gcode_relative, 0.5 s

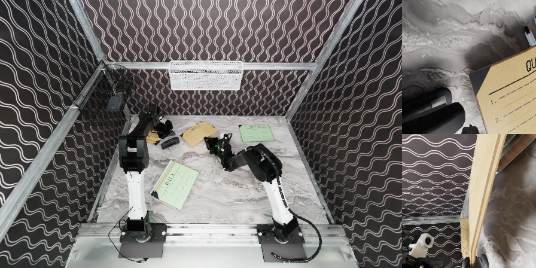R 496 23 67, 81 55 -19, -13 -15 -98, 3. L 522 220 83, 28 -51 -81, 33 -74 58, 0. Camera -118 53 879, 63 0 -78, 0 -100 0

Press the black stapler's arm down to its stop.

T1 G91 G1 X-0.8 Y-1.3 Z0.7 A0.0 B0.0 C0.0 S0.0
T2 G91 G1 X0.1 Y0.7 Z0.3 A-0.1 B0.1 C0.0 S0.4
